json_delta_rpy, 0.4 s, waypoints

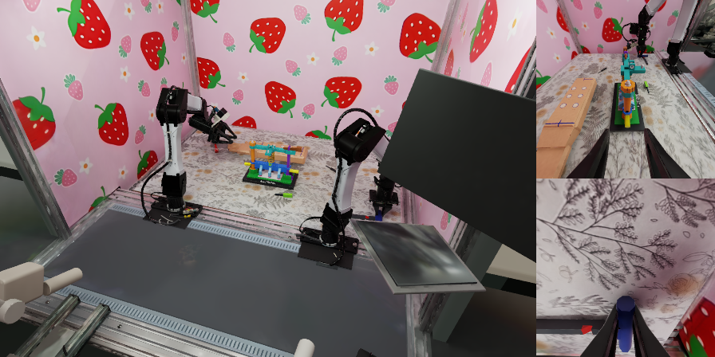R 196 -467 15, 0 -2 -100, 9 -100 2, 18. L 309 188 177, 0 -94 -33, -100 0 0, 44. Camera -871 -350 872, 78 25 -58, 30 -95 0

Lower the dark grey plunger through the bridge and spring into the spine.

{"right": {"position": {"x": -6.9, "y": 6.6, "z": 24.7}, "rotation": {"roll": 0.9, "pitch": 1.7, "yaw": 0.6}, "grip": 0.00}, "left": {"position": {"x": 0.1, "y": 0.0, "z": -0.3}, "grip": 0.47}}
